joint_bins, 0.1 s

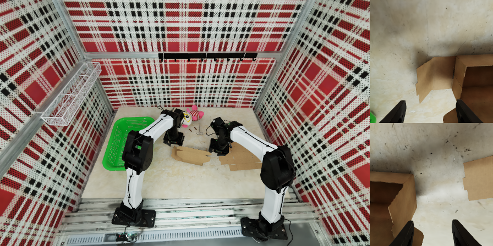R joints 31 113 93 -64 -8 38, 335 -82 91, 2 17 -99, -14 -98 -17, 44. L joints -21 118 100 -71 6 -13, 372 147 88, -2 -10 -99, -14 -98 10, 60. Camera -119 70 855, 66 3 -75, 7 -100 2

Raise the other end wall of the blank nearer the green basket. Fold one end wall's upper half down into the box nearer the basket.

127 126 126 130 128 127 127 128 129 120 138 130 127 171
